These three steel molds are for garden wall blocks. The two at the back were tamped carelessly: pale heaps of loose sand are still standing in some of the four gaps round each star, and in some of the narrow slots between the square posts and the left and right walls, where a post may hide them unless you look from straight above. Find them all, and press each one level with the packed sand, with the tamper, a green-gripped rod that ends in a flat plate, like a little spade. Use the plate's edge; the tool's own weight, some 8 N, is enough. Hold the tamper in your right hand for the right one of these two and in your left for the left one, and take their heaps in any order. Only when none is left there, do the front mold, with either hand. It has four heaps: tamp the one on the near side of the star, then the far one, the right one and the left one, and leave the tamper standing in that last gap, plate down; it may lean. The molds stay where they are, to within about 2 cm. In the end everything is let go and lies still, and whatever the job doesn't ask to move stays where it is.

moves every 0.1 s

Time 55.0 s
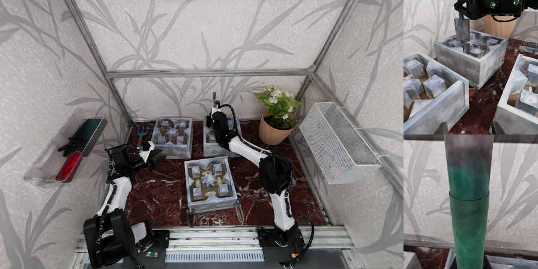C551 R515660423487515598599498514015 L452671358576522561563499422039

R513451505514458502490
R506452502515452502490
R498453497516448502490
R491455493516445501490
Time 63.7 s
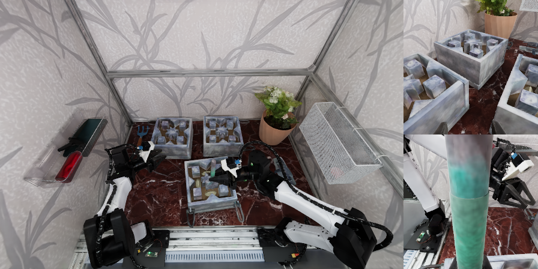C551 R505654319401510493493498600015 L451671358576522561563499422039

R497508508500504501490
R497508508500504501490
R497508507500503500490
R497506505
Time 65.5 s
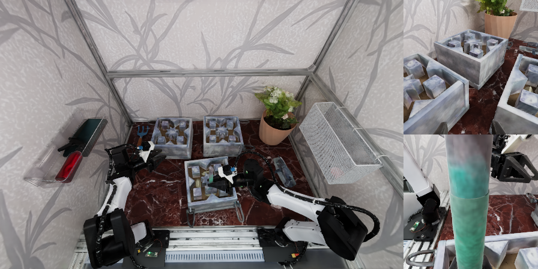C551 R504672320401513496496502600015 L451671358576522561563499422039

R503532499494501496490
R504536498491501493490
R506549496487501489490
R508561494483502486490
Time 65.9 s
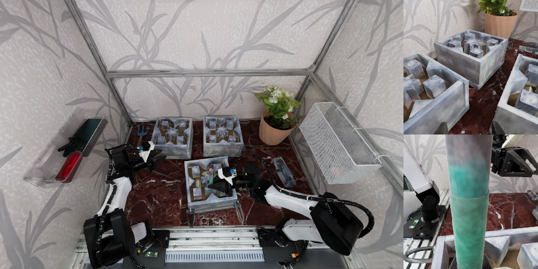C551 R504676320401512496496503600015 L451671358576522561563499422039

R510562492482502484490
R512562491480502482490
R507538494487501488490
R503516498494501494490
R502485500500500498490
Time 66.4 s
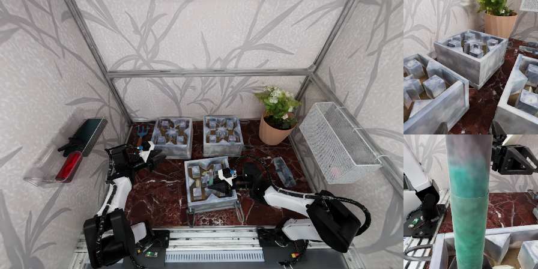C551 R504677320401511496496502600015 L451671358576522561563499422039

R500453501505500503490
R500432501505500503490
R500415501506500504490
R500427509504500502490
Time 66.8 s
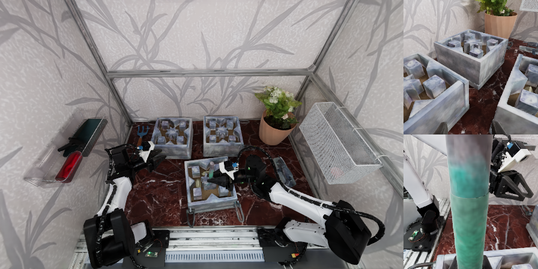C551 R503662321400508496496498600015 L451671358576522561563499422039

R500452515
R498488532496501495490
R497511547493501493490
R495524559493502494490
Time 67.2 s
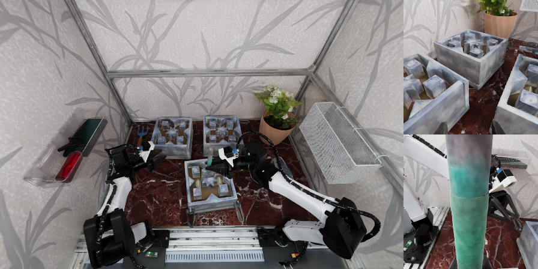C551 R501650331400507496496496600015 L451671358576522561563499422039

R495523561496502496490
R497514546
R497503531504498502490
R499490513507496504490
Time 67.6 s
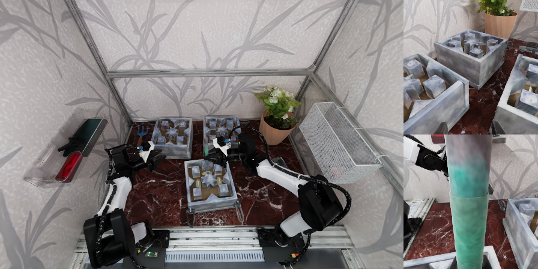C551 R500661347401513502502504600015 L451671358576522561563499422039

R500483502507495504490
R501481498506495504490
R501482497505495503490
R501485498504496502490
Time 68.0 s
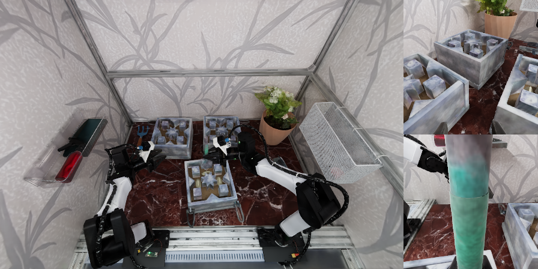C551 R499660348401511499499501600015 L451671358576522561563499422039

R501487499504497502490
R502490500503498501490
R502496500
R502499500
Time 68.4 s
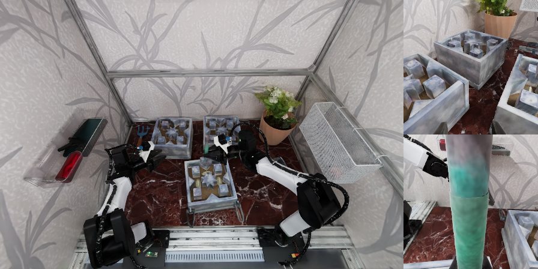C551 R499657347400509497497497600015 L451671358576522561563499422039

hold
hold
hold
hold
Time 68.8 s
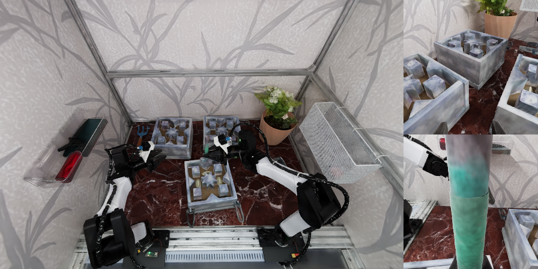C551 R499657347400509497497498600015 L451671358576522561563499422039

hold
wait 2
R500498500
R501510501
R502521502500500501490
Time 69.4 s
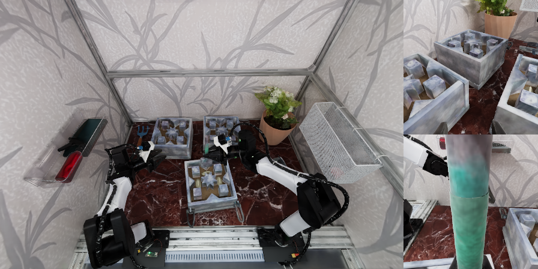C551 R500657347400509497497498600015 L451671358576522561563499422039

R502534502
R502548501
R501560500493500497490
R500562499490500495490
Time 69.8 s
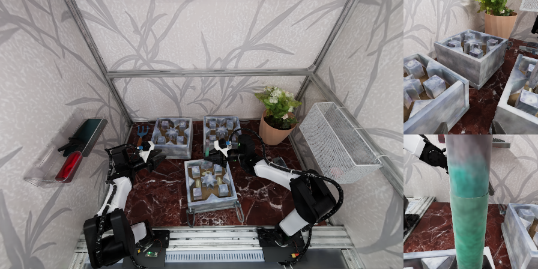C551 R500667348400509497497498600015 L451671358576522561563499422039

R502558497487501494490
R503554496486501493490
R504555494485502493490
R505563492482502491490
